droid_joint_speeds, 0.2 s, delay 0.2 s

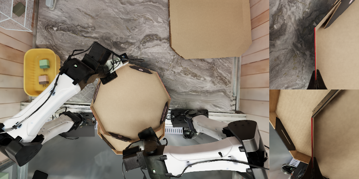R joints 106 85 64 -70 1 -11, -64 -71 106, 1 -2 -100, 89 45 0, 1. L joints -37 86 64 -51 9 25, 243 90 107, 13 -29 -95, -90 -44 1, 1. Camera 139 -13 739, 2 0 -100, -3 -100 0

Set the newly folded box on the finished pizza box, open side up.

[0.38, 0.28, 0.25, 0.02, -0.02, 0.52, 1.00, -0.35, -0.23, -0.23, 0.02, -0.05, -0.23, 1.00]
